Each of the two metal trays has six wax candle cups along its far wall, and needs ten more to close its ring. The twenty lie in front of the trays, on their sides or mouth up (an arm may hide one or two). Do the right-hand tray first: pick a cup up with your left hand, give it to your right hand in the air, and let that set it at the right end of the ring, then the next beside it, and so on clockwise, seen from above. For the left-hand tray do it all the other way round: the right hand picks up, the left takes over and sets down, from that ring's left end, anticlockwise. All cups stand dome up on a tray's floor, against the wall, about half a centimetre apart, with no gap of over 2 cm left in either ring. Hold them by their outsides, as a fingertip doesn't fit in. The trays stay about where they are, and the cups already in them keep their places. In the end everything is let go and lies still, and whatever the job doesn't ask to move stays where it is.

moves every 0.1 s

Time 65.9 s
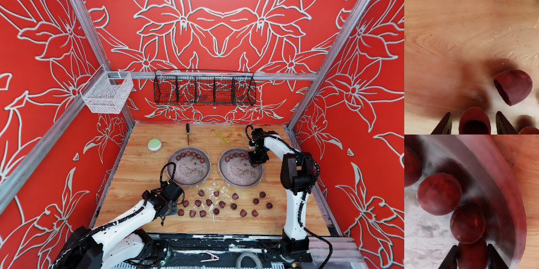C548 R577711380500600499599500514029 L458710317493596528598502518048

R501502498
R501501498
hold
hold
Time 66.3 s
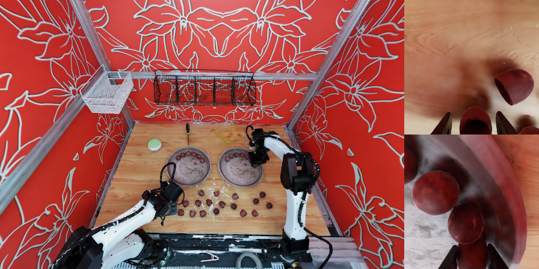C548 R577712379500600499599500514029 L458710317493596527598503518048

hold
hold
R500500500500500500514 L500500500499500500475
R500500500500500500509 L500500500499500500475
L500500500499500500487
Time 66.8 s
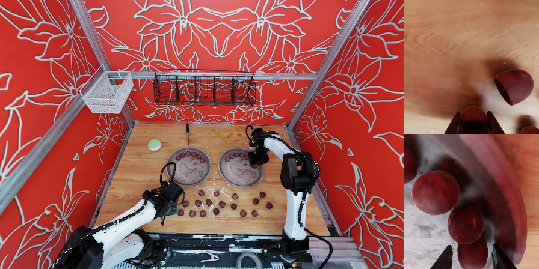C548 R577712379500600499599500514039 L458710317492596527598503518029

L500500500500500500495
L500500500500500500495
L500500500500500500495
L500500500500500500505
R500499500 L500499500
R500498500 L500498500501500499500
R500488500503500500500 L500488501507500495500
R500478500505500501500 L501478501512501491500
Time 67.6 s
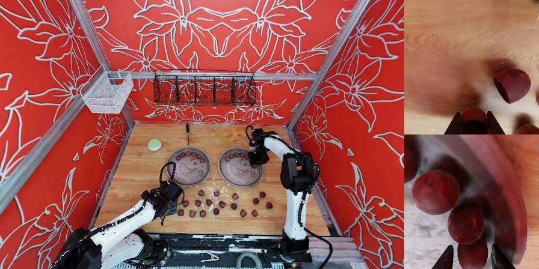C548 R577712379500600498599500514038 L458708317495595530598500518029

R499469500509499503506 L501470501516501488500
R498457503514498505506 L500472498514501488500
R495456503516497508511 L500481496506501490500
R491461504517496511508 L501487496500502491500
